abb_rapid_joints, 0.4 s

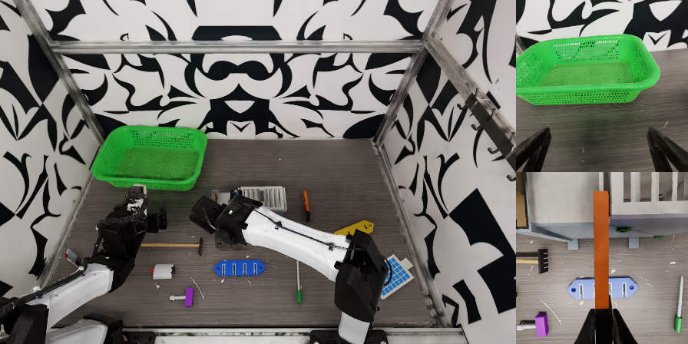R joints 59 102 91 -68 18 57, 234 -11 154, 35 -1 -94, 0 -100 1, 13. L joints -12 69 20 32 -11 3, 356 259 141, 95 -1 -31, -4 -99 -10, 90. Camera -108 -57 884, 62 -1 -79, -1 -100 1
T_ROB_R: MoveAbsJ [59.4,102.1,90.9,-68.1,18.1,57.4], vmax, fine, tool0;
T_ROB_R: g_MoveTo 12.7;
T_ROB_L: MoveAbsJ [-12.1,68.6,19.7,32.5,-11.2,2.9], vmax, fine, tool0;
T_ROB_L: g_MoveTo 89.8;

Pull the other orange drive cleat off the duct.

T_ROB_R: MoveAbsJ [62.7,99.0,87.5,-68.4,17.8,59.9], vmax, fine, tool0;
T_ROB_R: g_MoveTo 0.0;
